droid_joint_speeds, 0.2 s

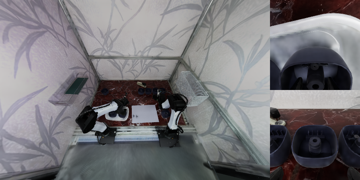R joints 6 117 35 61 3 1, 461 -259 54, 94 6 -34, 6 -100 0, 91. L joints -38 80 44 -49 -3 -24, 182 165 56, 9 -2 -100, -26 -97 0, 38. Camera -140 32 867, 63 0 -78, 3 -100 2

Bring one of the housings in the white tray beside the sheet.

[0.00, -0.01, -0.02, 0.01, -0.01, 0.00, 0.04, -0.01, -0.01, -0.01, 0.01, 0.00, -0.01, 0.59]
